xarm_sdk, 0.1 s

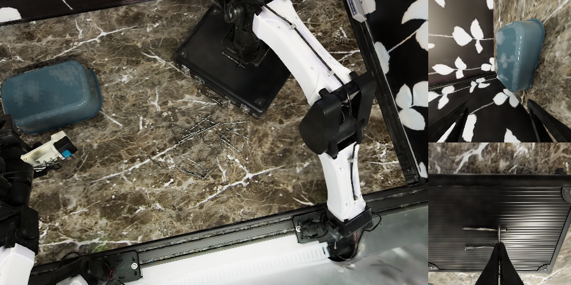R 460 -165 90, 10 -9 -99, -72 -69 -1, 2. L 341 371 155, 89 10 -45, -44 -4 -90, 92. Camera 126 -9 747, 19 -5 -98, -20 -98 1
right.set_servo_cartesian([459.7, -164.7, 89.9, -179.4, -7.7, -46.2])
right.set_gripper_position(18)
left.set_servo_cartesian([340.8, 370.7, 154.8, -116.4, 0.4, -83.5])
left.set_gripper_position(847)

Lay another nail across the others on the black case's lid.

right.set_servo_cartesian([463.7, -162.8, 87.9, -177.7, -7.9, -46.4])
right.set_gripper_position(0)
left.set_servo_cartesian([340.9, 370.7, 155.1, -116.4, 0.5, -83.5])
left.set_gripper_position(850)
